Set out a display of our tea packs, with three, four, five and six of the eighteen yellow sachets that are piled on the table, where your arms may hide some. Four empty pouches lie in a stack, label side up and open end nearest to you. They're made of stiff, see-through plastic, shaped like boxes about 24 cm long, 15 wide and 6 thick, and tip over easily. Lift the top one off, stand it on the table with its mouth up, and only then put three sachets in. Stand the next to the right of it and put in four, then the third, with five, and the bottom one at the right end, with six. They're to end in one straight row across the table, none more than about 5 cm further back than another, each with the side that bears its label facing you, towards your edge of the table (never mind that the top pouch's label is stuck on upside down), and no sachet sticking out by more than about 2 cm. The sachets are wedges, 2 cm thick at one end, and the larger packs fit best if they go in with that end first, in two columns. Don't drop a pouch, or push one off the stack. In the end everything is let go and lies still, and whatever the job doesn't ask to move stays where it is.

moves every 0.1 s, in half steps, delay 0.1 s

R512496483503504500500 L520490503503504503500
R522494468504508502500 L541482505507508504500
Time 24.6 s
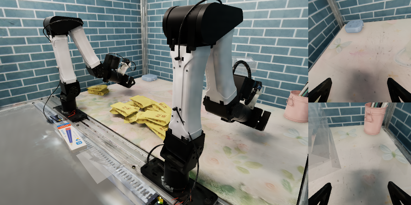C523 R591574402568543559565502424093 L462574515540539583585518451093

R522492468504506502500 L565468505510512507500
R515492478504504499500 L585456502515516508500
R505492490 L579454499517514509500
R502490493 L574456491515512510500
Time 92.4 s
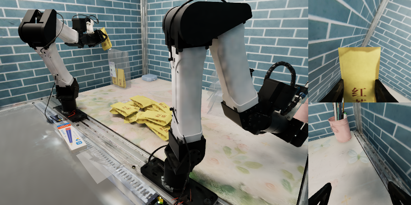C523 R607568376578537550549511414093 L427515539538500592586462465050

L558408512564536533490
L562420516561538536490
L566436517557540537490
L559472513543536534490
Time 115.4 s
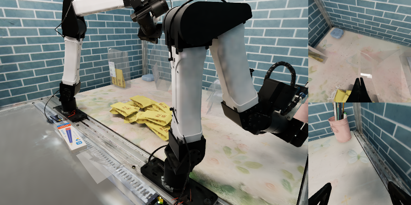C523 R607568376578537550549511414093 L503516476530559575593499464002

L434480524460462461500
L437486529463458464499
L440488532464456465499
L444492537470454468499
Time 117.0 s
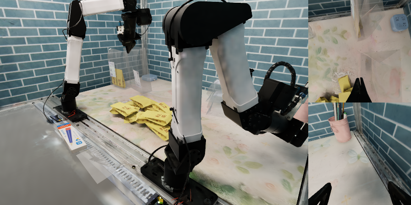C523 R607568376578537550549511414093 L466532501482587547581486557002

L481510529500476497499
L482506525500480497499
L485508519501484499500
L488510514500488500500
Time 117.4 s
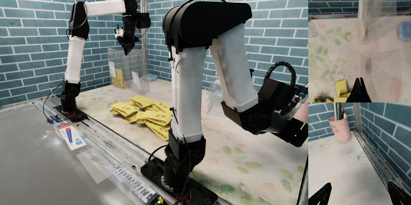C523 R607568376578537550549511414093 L463535505477587543574488566002

L491510511501490499500
L493510510500492500499
L495514510501494499500
L500514508
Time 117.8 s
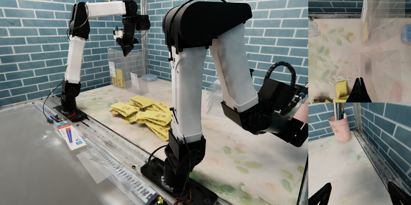C523 R607568376578537550549511414093 L461537506474588540572490569002

L503514509504496496499
L510502513507496493500
L510502513507498493500
L510502513507498493500
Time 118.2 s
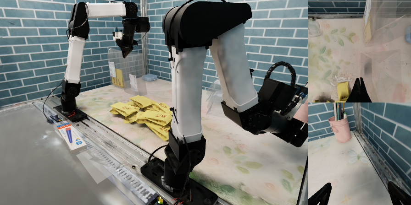C523 R607568376578537550549511414093 L460538505472588540572492569002

L511502514507498493500
L511502514507498493500
L511502514506498495500
L510502513506498495499
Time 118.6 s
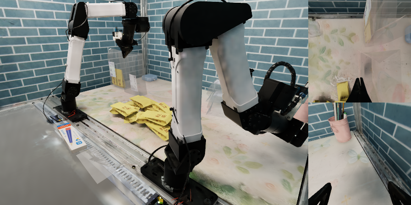C523 R607568376578537550549511414093 L460538505472587540572491569002

L508502512504498496500
L507502507
L504500504
hold
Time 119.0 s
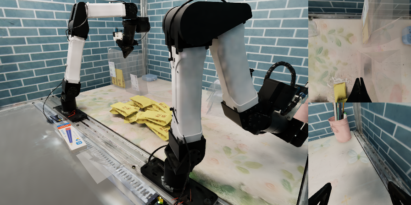C523 R607568376578537550549511414093 L461539507474587542571488569002

hold
L499500496
L499500496
L499500496
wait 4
L497500497
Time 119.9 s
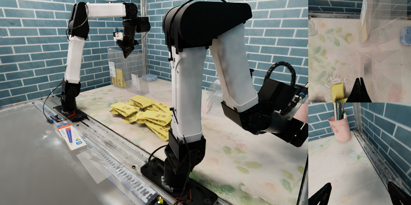C523 R607568376578537550549511414093 L462539508474587543571487570002

L497500497497500500515
L497500497497500500515
L499498499499500501512
L499494501
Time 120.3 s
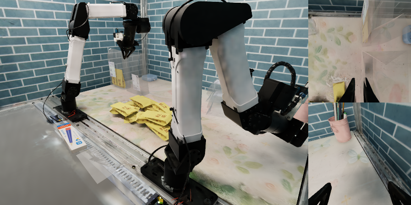C523 R607568376578537550549511414093 L462540507474588540571489570015

L498490504
L498490504
L507490510
L512490516
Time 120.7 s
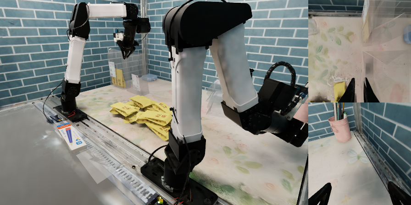C523 R607568376578537550549511414093 L462539507474588540571489570016

L519494523503500500509
L520500527501500501509
L519504526500500503523
L518502525500502503518
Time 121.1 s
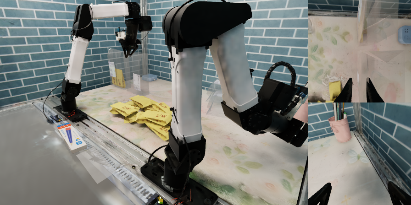C523 R607568376578537550549511414093 L466538511475588541570486570033

L511490514503502500510
L503480506506502497500
L496464501510502493500
L494450500513502490500
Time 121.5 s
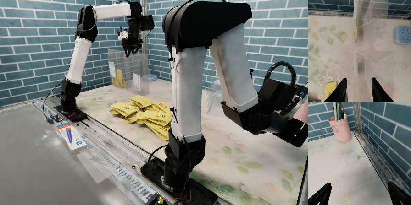C523 R607568376578537550549511414093 L468537513476588542570485570042

L493430498520502484500
L493412498525502479500
L499432482518504478500
L511458468509506478500
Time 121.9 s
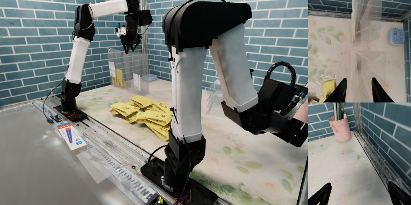C523 R607568376578537550549511414093 L467530512482587547568477569042

L512478442501510477507
L514488421494512473507
L513486427494510473500
L509488422491510470510
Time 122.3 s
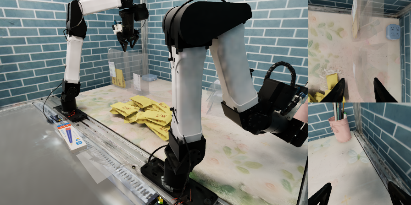C523 R607568376578537550549511414093 L467527504490588547570472566049

L509498420487510471510
L510510408482512473506
L518524411480512473511
L525540416477512475511
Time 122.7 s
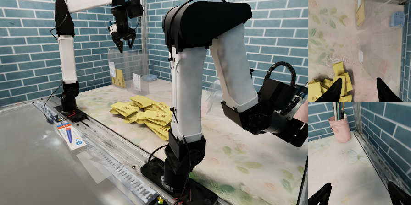C523 R607568376578537550549511414093 L466528489503592539570470565063

L529550420474512475506
L530536447481508480500
L535536450481508480510
L540540449482508478510
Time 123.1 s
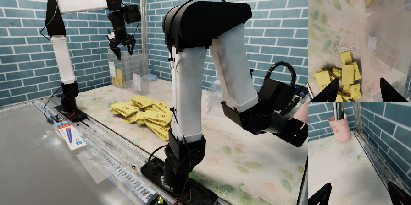C523 R607568376578537550549511414093 L467535480509595529571474565071

L541556436478510480506
L535538450482508481500
L542536455484506477511
L547540453482508475510
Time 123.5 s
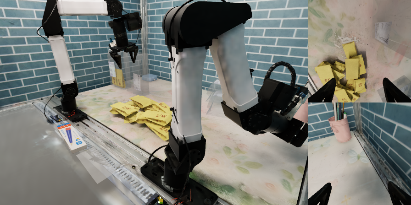C523 R607568376578537550549511414093 L470543472514597518572478565084

L550556442479510475506
L544538456484508477500
L548536455482508475500
L552536453480508473500
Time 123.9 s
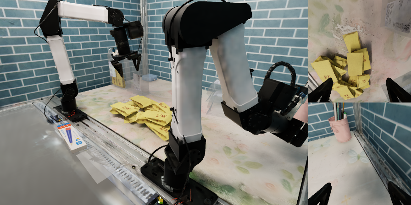C523 R607568376578537550549511414093 L474552466518598509574480565089

L552546445477510472500
L544534456481508477500
L542526460484508477500
L541522464485508478500
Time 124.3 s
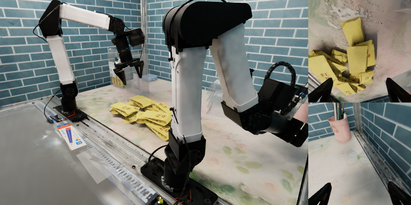C523 R607568376578537550549511414093 L478559460525597499574482564089

L534526466485508481500
L531524468486506483500
L528518474489506486500
L523516478490504487500
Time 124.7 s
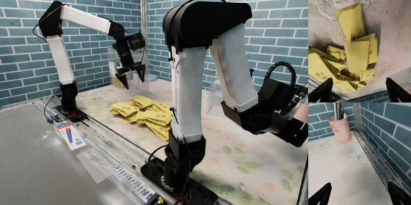C523 R607568376578537550549511414093 L480563457530595493575481564089

L519516479493504490500
L516522482495504491500
L515522481495504491500
L515522483493504493500
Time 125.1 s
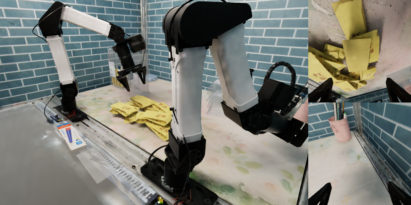C523 R607568376578537550549511414093 L482565455532594491575481563089

L515518483493504493500
L515514486496504493500
L510510488496502493500
L509506489497502494500
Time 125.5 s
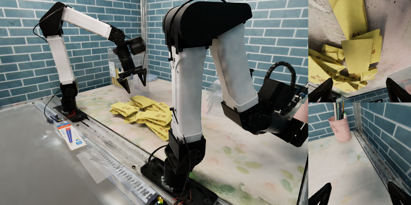C523 R607568376578537550549511414093 L482567455533594489575481563089

L507506487496502496500
L509504489496502496500
L509504489497502494500
L507504490
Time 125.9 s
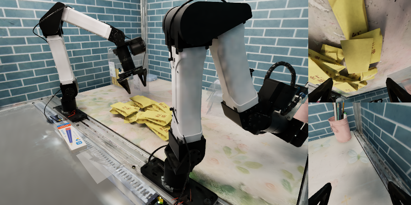C523 R607568376578537550549511414093 L483568454534593489575480563089

L504504493
L503498497
hold
hold
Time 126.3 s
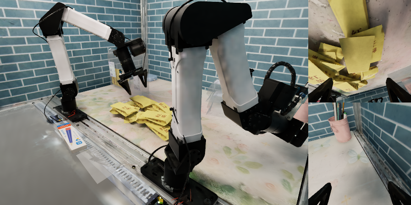C523 R607568376578537550549511414093 L484568453535593488575480563089

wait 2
L501516499497502508500
L504534499495502515500
L504534499495502515500
L507534502495502515500
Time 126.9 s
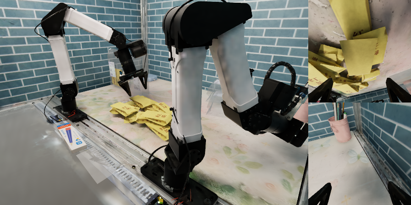C523 R607568376578537550549511414093 L483572453531594486576484563089

L510522502497502511500
L513520502497502511500
L510514502497502508500
L508510500498502507500
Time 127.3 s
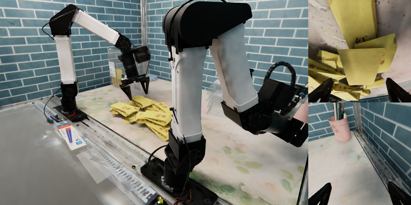C523 R607568376578537550549511414093 L484577453525596484577491563089

L507510502498502507500
L507512502497502508500
L504512502498502507500
L504512502498502510500
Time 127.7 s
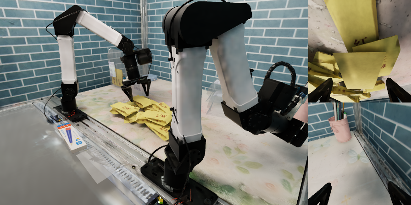C523 R607568376578537550549511414093 L485579453523596483577493563089

L504512502498502510500
L504510502498502507500
L500508500498502507500
hold
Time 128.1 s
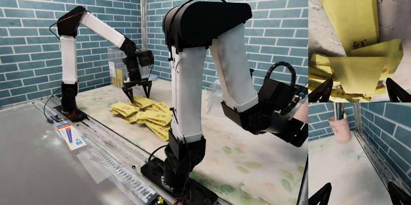C523 R607568376578537550549511414093 L486580453521596482577495563089

hold
L500502500498502504460
L500502500498502504460
L500500500500502503468
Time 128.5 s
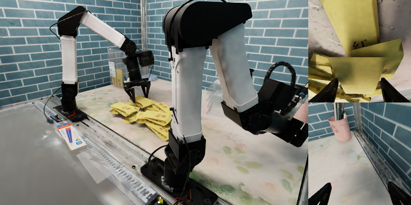C523 R607568376578537550549511414093 L486580453520596482577496563062

L497500500500502503486
L497500500501502501490
L499500501501502501490
L500500500500502500490
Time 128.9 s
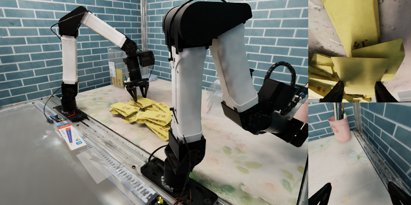C523 R607568376578537550549511414093 L486580453519597482578497563050

L501478501503500492490
L500458500505500485490
L497432508513504476490
L494414514523508470490
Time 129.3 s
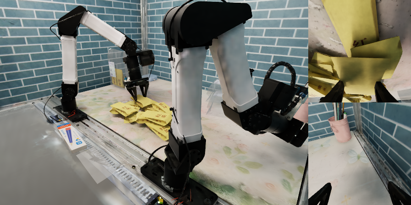C523 R607568376578537550549511414093 L486578453521596482578494562050

L485418528533512471490
L478432538540516476490
L473446547546518481490
L473450553550520486490
